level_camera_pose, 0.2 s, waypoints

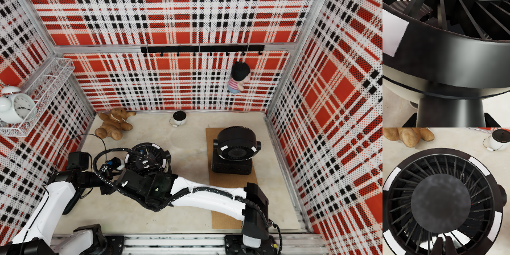R -171 646 326, -26 61 75, 95 2 32, 4. L -296 745 336, 68 65 34, 46 -2 -89, 53. Camera 902, -1 77 63, 100 1 0
R457662331474561575595502532004 L426686334568565534546498411053

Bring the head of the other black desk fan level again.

R459663331476562575595499531004 L426685334568565534546499411053
